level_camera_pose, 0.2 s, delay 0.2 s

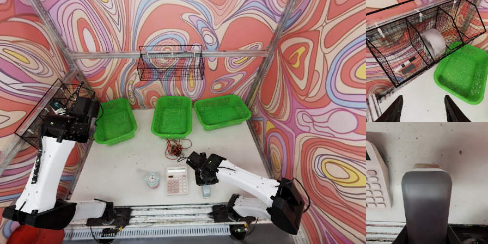R 100 784 263, 1 99 14, 100 -2 9, 34. L -449 487 380, -70 54 47, 56 1 83, 54. Camera 881, -1 77 64, 100 1 0
R525696316501599514600498509034 L388622345430554547556501583054

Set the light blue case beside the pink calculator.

R527703321500599517600500502022
